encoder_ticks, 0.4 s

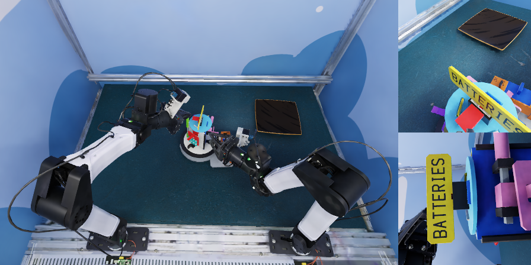R joints 41 98 26 70 -10 92, 317 -11 168, 66 75 -4, -5 0 -100, 38. L joints -19 86 58 -2 30 19, 384 83 221, 54 -72 -44, -81 -59 -3, 0. Camera -123 27 847, 57 2 -82, 2 -100 0
2513,3168,2343,2850,1937,3091,38,1830,3029,2709,2022,2391,2260,0

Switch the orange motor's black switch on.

2514,3159,2347,2894,1935,3089,37,1830,3029,2709,2022,2391,2260,0
